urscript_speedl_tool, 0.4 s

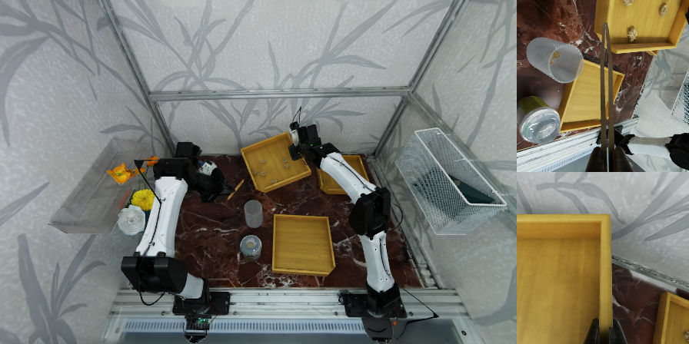R 146 666 699, -17 61 78, 94 -15 32, 9. L -114 591 415, 65 72 23, 66 -69 29, 8. Camera 888, -3 76 64, 100 3 0

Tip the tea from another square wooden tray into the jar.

speedl(in_tool([0.002, 0.001, -0.002, 0.00, 0.00, 0.00]), a=5) # right
rq_move(255) # right
speedl(in_tool([0.000, 0.000, 0.000, 0.00, 0.00, 0.00]), a=5) # left
rq_move(255) # left
